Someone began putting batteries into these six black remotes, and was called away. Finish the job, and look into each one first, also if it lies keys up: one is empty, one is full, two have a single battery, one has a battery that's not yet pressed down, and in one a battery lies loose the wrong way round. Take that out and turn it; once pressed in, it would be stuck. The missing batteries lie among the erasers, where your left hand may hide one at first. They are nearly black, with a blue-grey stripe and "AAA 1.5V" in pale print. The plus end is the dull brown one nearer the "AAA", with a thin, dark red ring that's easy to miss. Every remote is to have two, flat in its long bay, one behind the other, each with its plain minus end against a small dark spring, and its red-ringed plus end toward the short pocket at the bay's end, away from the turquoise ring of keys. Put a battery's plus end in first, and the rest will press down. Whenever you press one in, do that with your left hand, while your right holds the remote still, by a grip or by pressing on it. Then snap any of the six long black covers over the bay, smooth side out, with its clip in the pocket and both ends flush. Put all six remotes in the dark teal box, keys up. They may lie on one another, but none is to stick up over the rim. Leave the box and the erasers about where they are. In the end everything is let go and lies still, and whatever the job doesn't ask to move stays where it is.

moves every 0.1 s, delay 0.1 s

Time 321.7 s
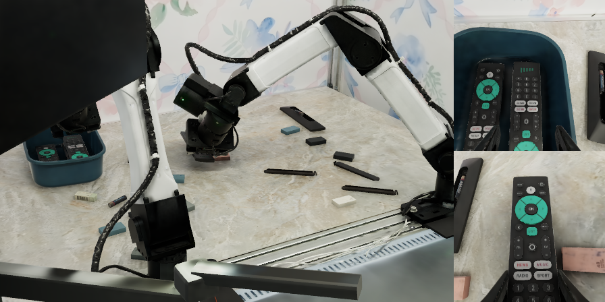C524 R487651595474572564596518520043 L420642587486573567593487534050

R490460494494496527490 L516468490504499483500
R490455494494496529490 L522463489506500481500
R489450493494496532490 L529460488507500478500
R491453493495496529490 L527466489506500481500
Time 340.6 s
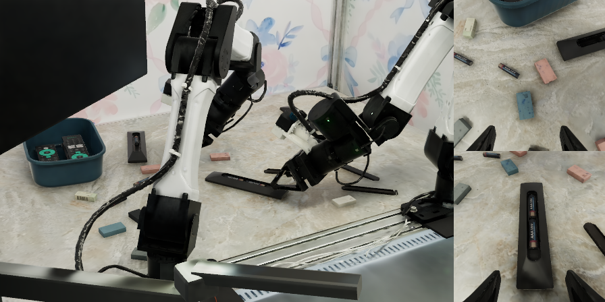C524 R531649556431559542551498586064 L483643572441580512517498598059

R502503501
R502502500
hold
hold
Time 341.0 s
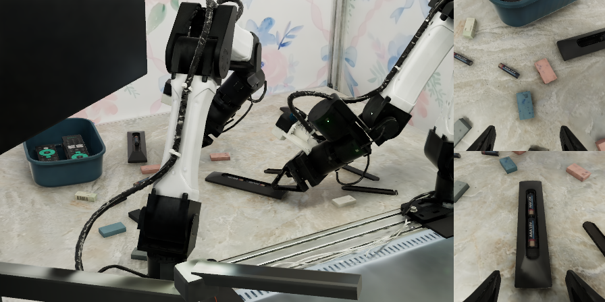C524 R532650556432560542551497586064 L483643572441580512517498598059

hold
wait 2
R506493501498499498500
R513486502497498495500
R522484502495496491500
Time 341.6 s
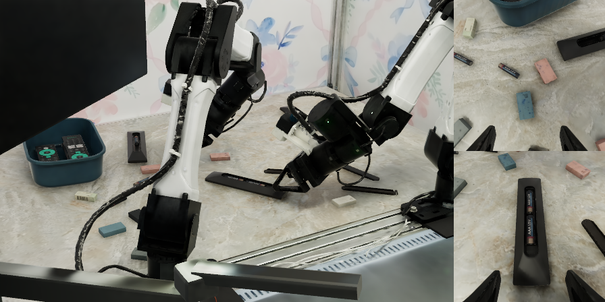C524 R533650556433562542551496586064 L483643572441580512517498598059

R529487502494495486500
R540499503492493478500
R548508501491491473500
R553512500490490470489
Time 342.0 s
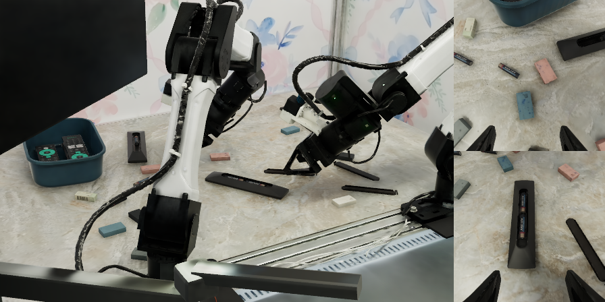C524 R539642558437568538548496587064 L483643572441580512517498598059

R556513498489489469489
R557513496488488469485
R558512495487488470491
R558511494487487471487
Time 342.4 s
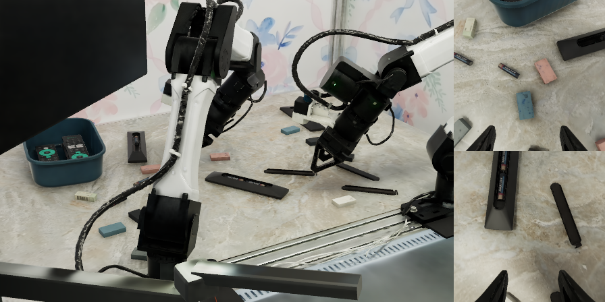C524 R553643562459587527541491591046 L483643572441580512517498598059

R556510493487487472491
R541507491489490479495
R538508490489490481500
R535508491489491483500
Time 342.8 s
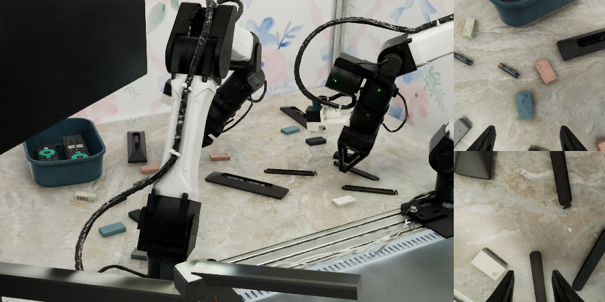C524 R564645563476595520532489594037 L483643572441580512517498598059

R534507494490493483500
R525505493492494488500
R520506492492495491500
R517507493493496493500
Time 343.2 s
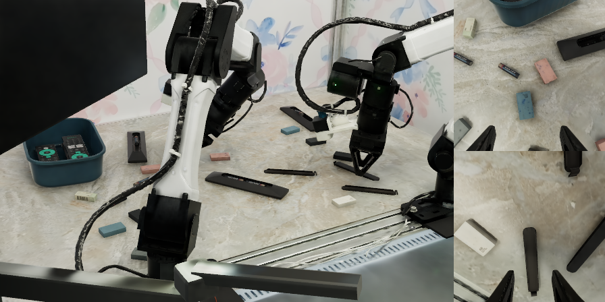C524 R571647564489598514526489596037 L483643572441580512517498598059

R516509494493497494500
R516510493494497494500
R516511492494498494500
R517512491493498494500
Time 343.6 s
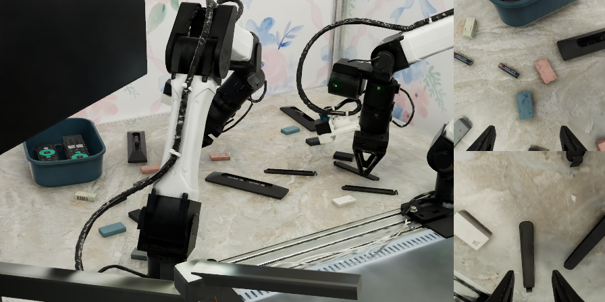C524 R574648564492599512522490597037 L483643572441580512517498598059

R517513492493499494500
R516511492493499494500
R513509491494499495500
R511507491494500496500
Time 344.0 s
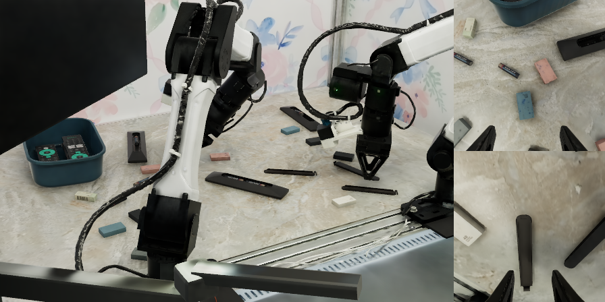C524 R576650565496599511521490597037 L483643572441580512517498598059

R510506491495500497500
R510506491495500497500
R510506491495500497500
R510506491495500497500
R508505492495500498500
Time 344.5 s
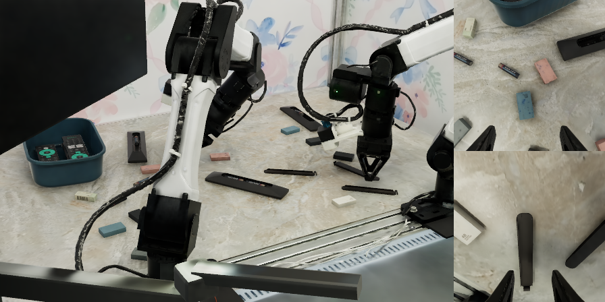C524 R576651564497599510521491597037 L483643572441580512517498598059

R506502494496501499500
R503501496
R501500498
hold
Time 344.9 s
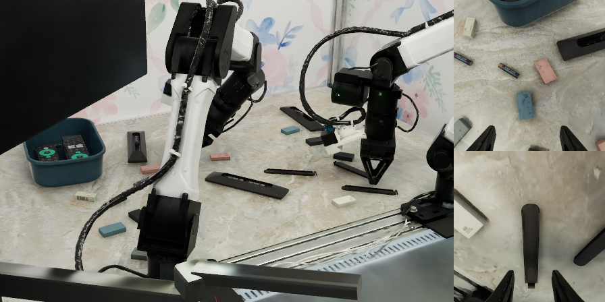C524 R578652563499600506521494598037 L483643572441580512517498598060

hold
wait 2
R508501499
R515502497
R515502497
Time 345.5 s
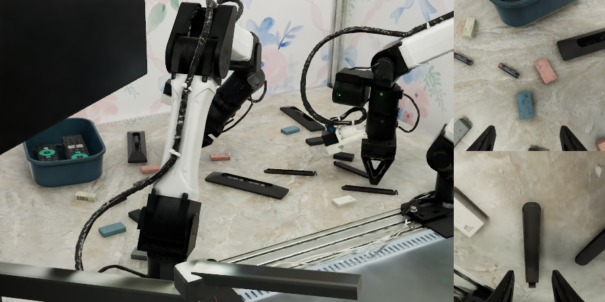C524 R579652562498600506522494597037 L483643572441580512517498598060

R509501497
R503501499
R501507500
R501511500
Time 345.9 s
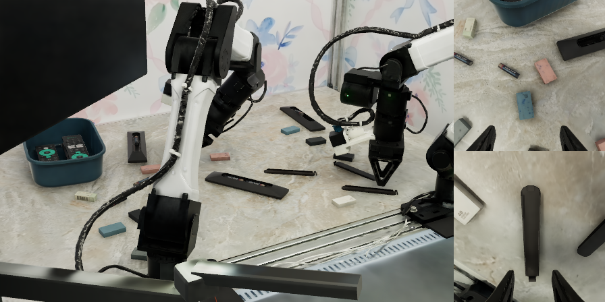C524 R582652562498600506522494597037 L483643572441580512517498598060

R500514500
R497510502
R494508503
R494508503
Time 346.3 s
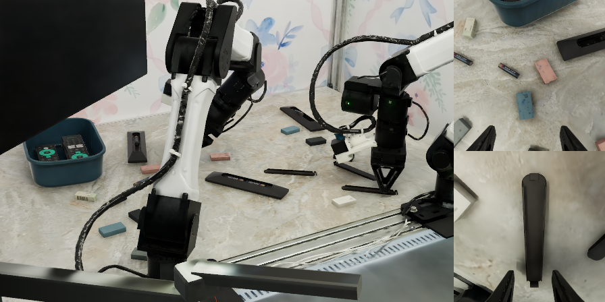C524 R584656561500600505521495598037 L483643572441580512517498598060

R495510502
R496508502
R497506502500499499500
R498505501499499498500
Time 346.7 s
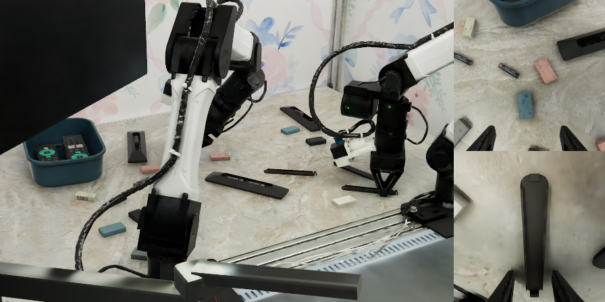C524 R583658561500600505521495598037 L483643572441580512517498598060

R498504501
R497502501
R497502501
R497502501
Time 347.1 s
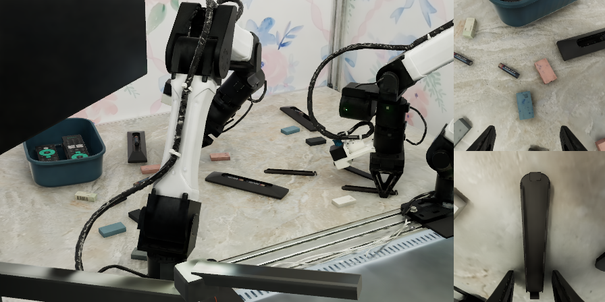C524 R584659561501600504521495598037 L483643572441580512517498598060

R497502501
R497502501
R497503501
R497502501
R497502501
R497502501
R497502501
R497502501
R497502501
R497502501500499500473 L501498500504504496500
R498502501500499500473 L502496501507508491500
R493488501498500501486 L503494500510512487500
R489474502497501502495 L505486504513514483500
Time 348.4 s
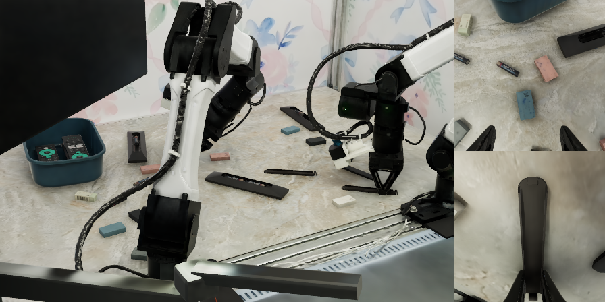C524 R583659561501600505521495598016 L483645570444582516522496597060

R480466504492504506495 L506484509515515481500
R473464505487506510495 L508487511515517481500
R471471503482508512505 L510490511514518481500
R469475500479507513500 L511490510514518481500
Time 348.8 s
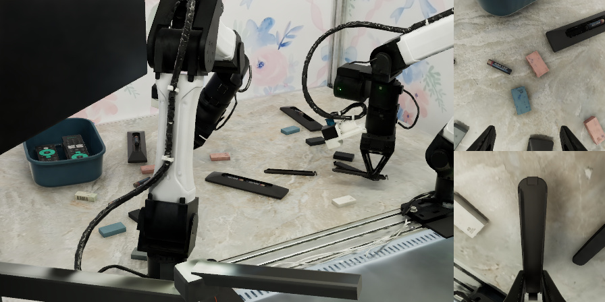C524 R577650565494600498527503596016 L483642570458586530530482594060

R465477499478507515500 L512488511515519481500
R461477500479507516500 L513487512516519481500
R458478500479507517500 L514485512517519481500
R457479501479508518500 L515484512517519481500
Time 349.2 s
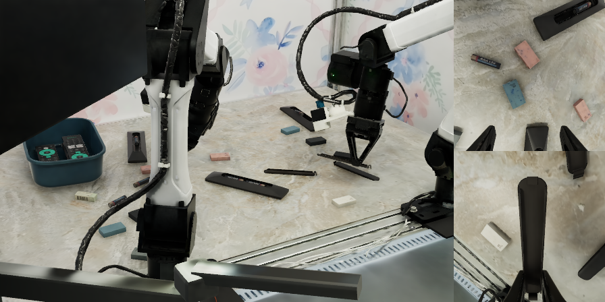C524 R568644567481596479535526590016 L483641569477588543537467587060

R455480502479508518500 L515483512518520481500
R454480504479509519500 L515482512518520481500
R451479506479510520500 L516481512519520481500
R451479508479511520500 L517480512519521481500
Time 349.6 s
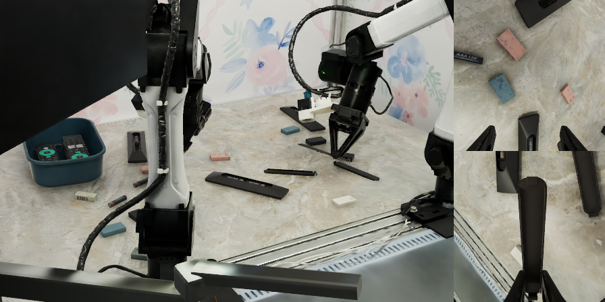C524 R556640569464585461537552577016 L483640570501584554541450576060

R450479508479512520500 L518479511520521481500
R450479509479512520500 L518477511521521482500
R450478510479512520500 L518476510521521482500
R450477512479512520500 L519474510522521482500
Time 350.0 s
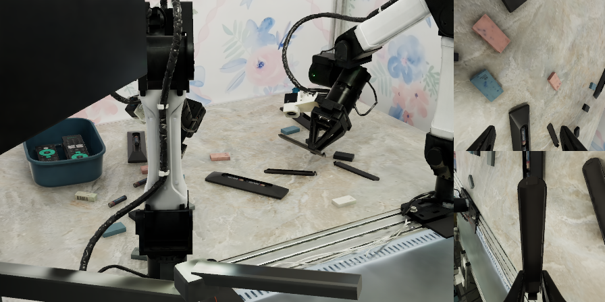C524 R545638571448569450536571561016 L485640570522576561540436565060

R450477513479512520500 L518473510523521482500
R450476513479511520500 L519474509523521482500
R454477511481510519500 L518476508522521482500
R459479509482508517500 L518478507522522483500
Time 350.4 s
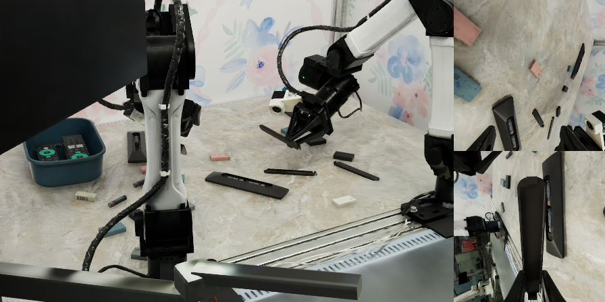C524 R534636575433552447532584543016 L486637572540563566535422552060

R466482505484506515500 L518480505521522483500
R469484504486504513500 L518479504522522483500
R473485503489503512500 L517478503522521483500
R475485503491502512500 L516478502523521482500
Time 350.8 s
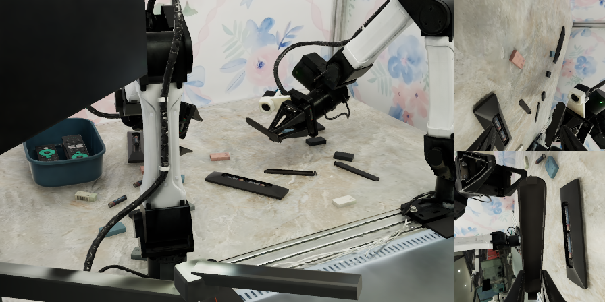C524 R526633578424537447526593527016 L488637573559547566527412538060

R478485503492502511500 L516478500522521483500
R479486503493502510500 L515477499522520483500
R480486503494501510500 L514476497521519484500
R480486502495501510500 L513476496520518486500
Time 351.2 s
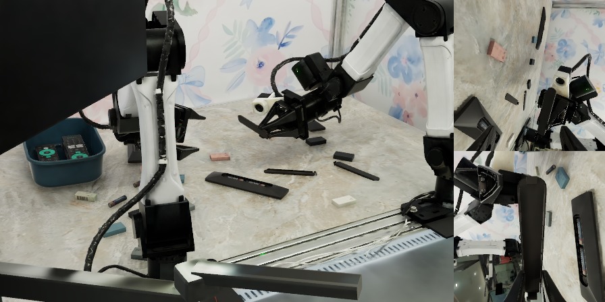C524 R522633579419527448521596517016 L490636575573528562516404524060

R481486502495501510500 L511477495519516488500
R482486501495501510500 L510477494518515490500
R482485501496501510500 L509478493516513491500
R482484501496502510500 L509480492515512492500
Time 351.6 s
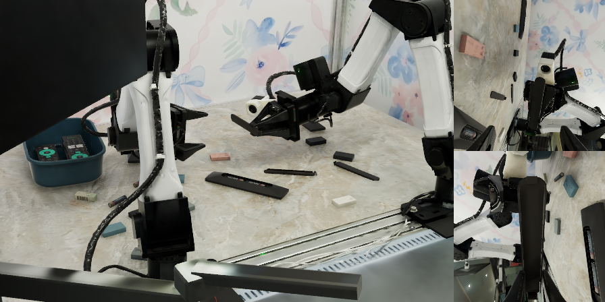C524 R517632581416519449517598508016 L492635577582511557505401513060

R481483501496502511500 L516481496514510495500
R480484502496503511500 L522481499512509497500
R484486502498503509500 L519481498511508499500
R488484502500503508500 L515482497510507500500
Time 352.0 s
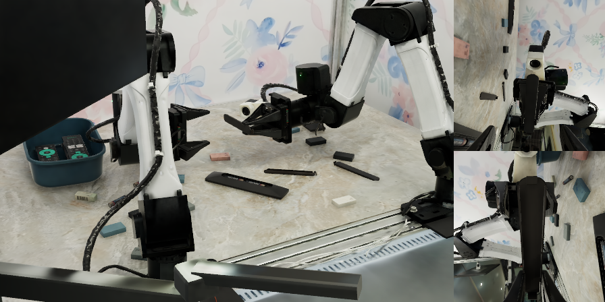C524 R513632581415511449513599500016 L495634578585503553498400508060

R491482503503503508500 L514486500509505501500
R492485502504502507500 L517489503508504501500
R493489502504502506500 L521490505507504501500
R493490501503501505500 L518491503507503501500
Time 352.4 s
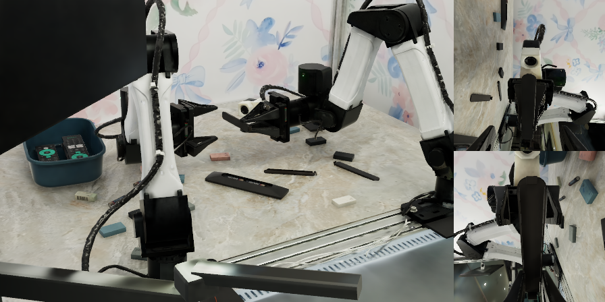C524 R512630581414508449510600499016 L499632580586501551497400506060

R494492501503501505500 L513491503507502501500
R496495501502501503500 L511491503507502502500
R498499501 L511491503507502502500
L512491502507503502500
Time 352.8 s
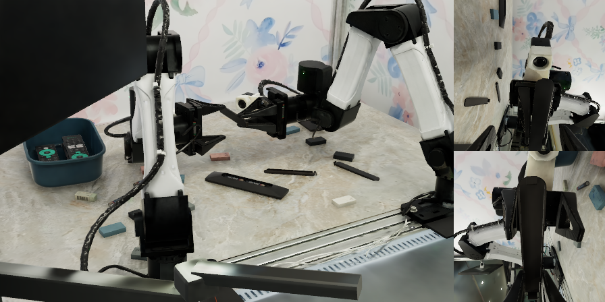C524 R511628581413505451505600502016 L503632582586500551497400505060

L510492500506503501500
R500502500 L510493500506503501500
L511494501506503501500
L510493500506503501500
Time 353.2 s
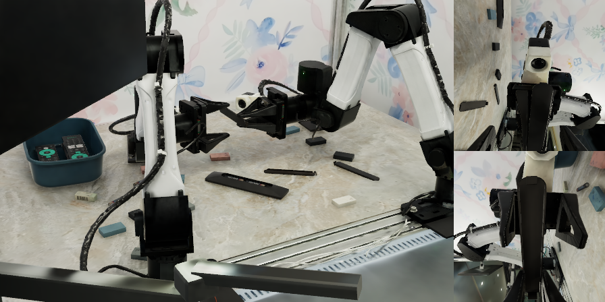C524 R511628581413505451505600502016 L504632583586500551497400505060

L508492498506503501500
L505492497506503501500
L504492497506503501500
L504492496506503501500
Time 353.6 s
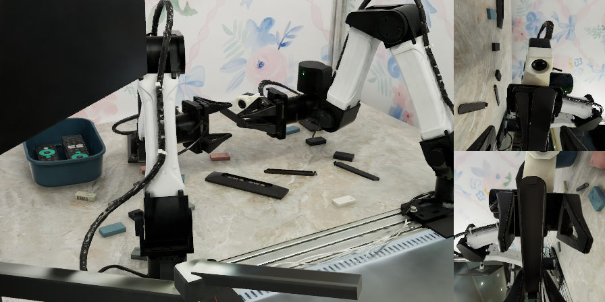C524 R511628581413505451505600501016 L506632584586500551498400505060

L504492496506503501500
L504492497506503501500
L504493497505502501500
L503495497504502501500
L502497498
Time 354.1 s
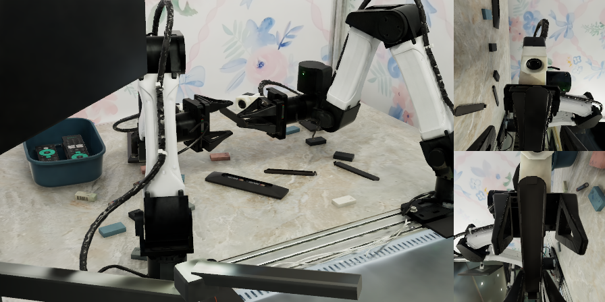C524 R511628581413505451505600501016 L506631583587499550498400501060

L501498498
hold
hold
hold
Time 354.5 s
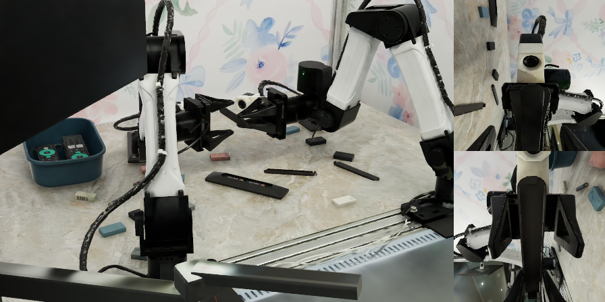C524 R511628581413505451506600501016 L507630583587499549498400500060

hold
L500499500500500500460
L500499500499500500460
L500500500499500500469
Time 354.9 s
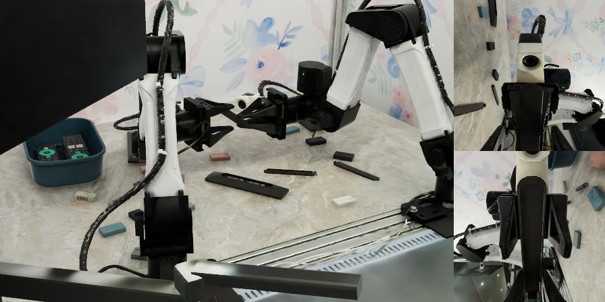C524 R511628581413506451506600501016 L507630583587499549499400499031

L500500500499500500490
L500500500499500500494
L500500500499500500494
L500500500499500500494
L500500500499500500504
hold
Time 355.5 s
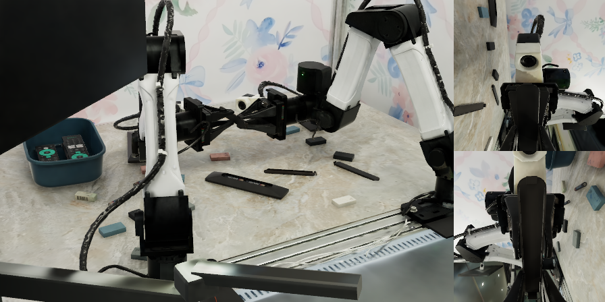C524 R511629581413506451506600501016 L507630583587499549499400499016

R500498500501500501523
R500498500501500501523
R500499500501500501514
L500498500
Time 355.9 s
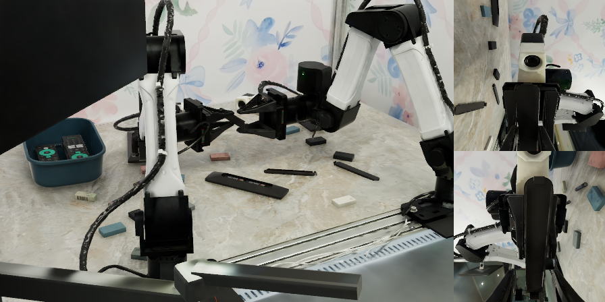C524 R511628581413506451506600501038 L507631583587500549499400501016

L500497500
L500497500
R511501504501500499500 L500497500
R522503508502500499500 L500497500
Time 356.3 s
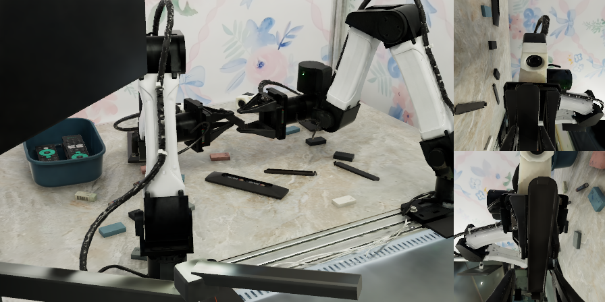C524 R511628581413505451505600502038 L507631583587500549499400502016

R525504507505501497500 L500497500
R525503505507502496500 L500497500
R519501500510501496500 L500498500
R516504496511501495500
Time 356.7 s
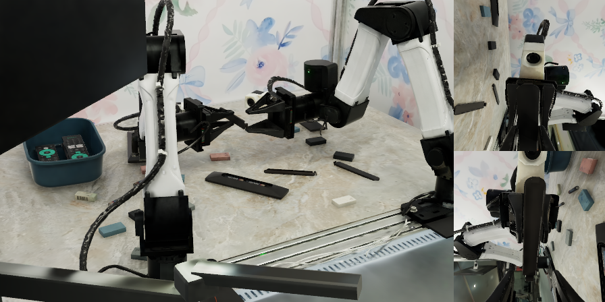C524 R516627583412510453505599511038 L507630583587499549499400501016

R517512495512502493500 L496502496499499501500
R519517495513504491500 L492505491497498503500
R520520494516505489505 L493508491494497505500
R521521492519506488505 L496513492490497507500
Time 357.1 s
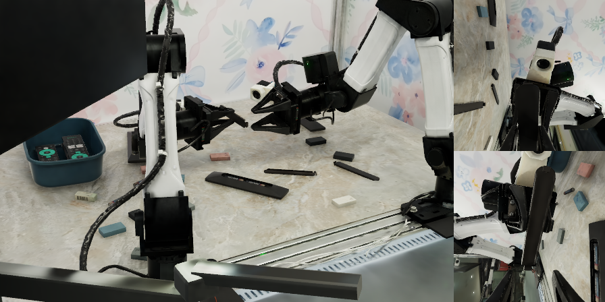C524 R519627582412518456508597524039 L507629582587500549501400499016

R520523489521507488506 L497518495487495509500
R519525485522507487500 L498523496484493510500
R517526484522506487507 L499527497481492512500
R515525484523506487505 L501529497480492513500
